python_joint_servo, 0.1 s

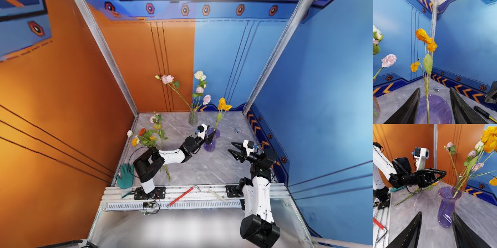R joints -27 30 19 8 -82 -1, 198 -219 252, 57 82 -1, 82 -57 1, 55. L joints -54 101 54 61 -3 -6, 308 -106 290, 61 -75 25, -79 -61 10, 54. Camera -133 59 878, 64 -1 -77, -2 -100 -1
right.servo_j([-0.476, 0.520, 0.336, 0.147, -1.436, -0.023])
right.gripper.move(0.055)
left.servo_j([-0.934, 1.766, 0.939, 1.065, -0.057, -0.104])
left.gripper.move(0.054)

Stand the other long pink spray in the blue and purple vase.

left.servo_j([-0.884, 1.604, 0.860, 0.898, -0.068, -0.160])
left.gripper.move(0.055)
